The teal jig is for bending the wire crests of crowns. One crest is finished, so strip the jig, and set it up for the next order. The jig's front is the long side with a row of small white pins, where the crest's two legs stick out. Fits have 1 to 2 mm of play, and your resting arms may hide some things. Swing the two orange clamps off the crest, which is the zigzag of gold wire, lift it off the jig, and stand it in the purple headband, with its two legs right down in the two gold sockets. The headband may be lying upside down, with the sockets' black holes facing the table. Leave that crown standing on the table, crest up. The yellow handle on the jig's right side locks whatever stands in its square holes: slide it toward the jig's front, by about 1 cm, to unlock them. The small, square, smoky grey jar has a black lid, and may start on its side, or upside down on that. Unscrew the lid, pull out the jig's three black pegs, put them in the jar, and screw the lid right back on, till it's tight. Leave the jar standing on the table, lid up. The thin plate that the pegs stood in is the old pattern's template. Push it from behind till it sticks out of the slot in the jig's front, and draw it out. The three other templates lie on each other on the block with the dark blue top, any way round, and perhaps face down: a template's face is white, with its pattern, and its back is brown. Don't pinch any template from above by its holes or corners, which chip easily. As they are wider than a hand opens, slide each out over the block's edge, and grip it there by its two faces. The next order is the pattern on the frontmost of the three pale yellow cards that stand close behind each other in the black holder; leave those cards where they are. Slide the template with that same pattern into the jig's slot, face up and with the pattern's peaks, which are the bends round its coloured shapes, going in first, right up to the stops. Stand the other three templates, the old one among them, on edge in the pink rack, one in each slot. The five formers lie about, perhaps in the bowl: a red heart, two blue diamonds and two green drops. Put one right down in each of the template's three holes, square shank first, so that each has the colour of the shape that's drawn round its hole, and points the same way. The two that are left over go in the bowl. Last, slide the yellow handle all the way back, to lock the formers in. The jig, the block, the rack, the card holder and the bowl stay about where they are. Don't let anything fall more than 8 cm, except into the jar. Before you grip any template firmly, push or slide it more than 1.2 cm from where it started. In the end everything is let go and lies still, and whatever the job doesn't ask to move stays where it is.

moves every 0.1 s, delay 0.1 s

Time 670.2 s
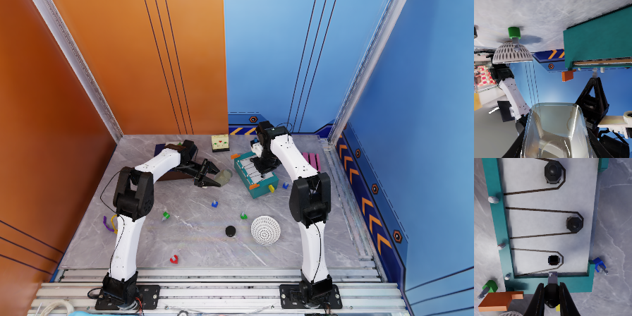C549 R530682398495599514589498546015 L488681385593525472532490594045

R472445491507493513490
R464442486510490517490
R456430485515489520490
R465439487514491517490
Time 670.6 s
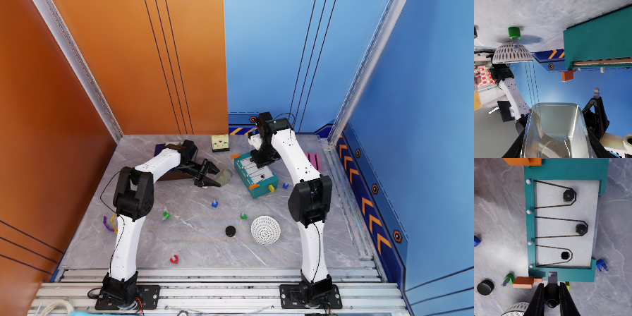C549 R522672397483597518586506550015 L488681385593525472532490594045

R463438488517490519490
R460441489519490520490
R456449484519488522490
R452454480519487522490
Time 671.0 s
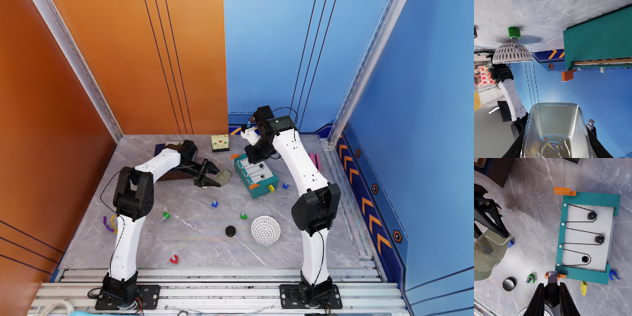C549 R511658391465590527579513560015 L488681385593525472532490594045

R461462485517489519490
R467474486514491517490
R471485484512492516490
R475492483509493513490
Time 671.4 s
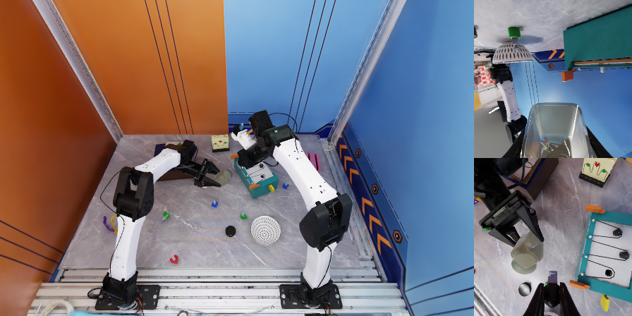C549 R504657385454584529573517566015 L488681385593525472532490594045

R476490487510494512490
R479488495509496510490
R483491498507497508490
R487487500507497507490
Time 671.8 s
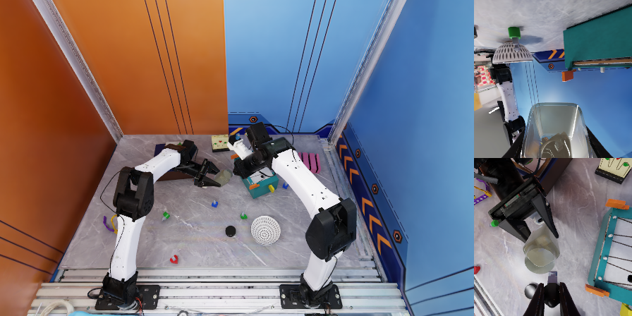C549 R500662381450582528570519569015 L488681385593525472532490594045

R490484500507498507490
R490481502507498507490
R490480503508498507490
R488484503507498507490
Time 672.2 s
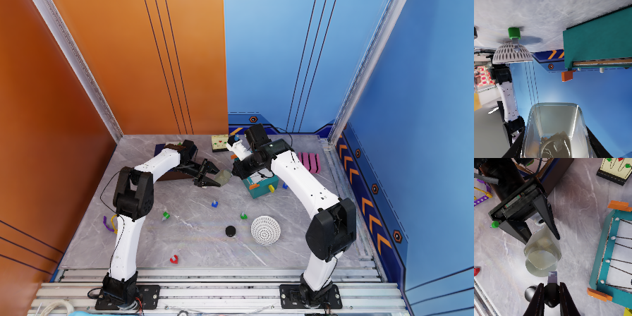C549 R499662381450581529570519569015 L488681385593525472531490594045

R487488503507498507490
R486493502506498506490
R487495502505498505490
R487495501505498505490
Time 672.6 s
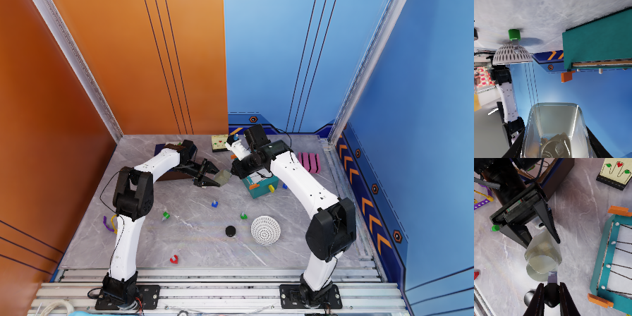C549 R498662382448580531569518570015 L487682386593526473531490595045

R488497500504498504490 L501498499
R487500500503498504490 L502498498
R487501499503498503490 L503497498
R486504499503498503490 L503497498
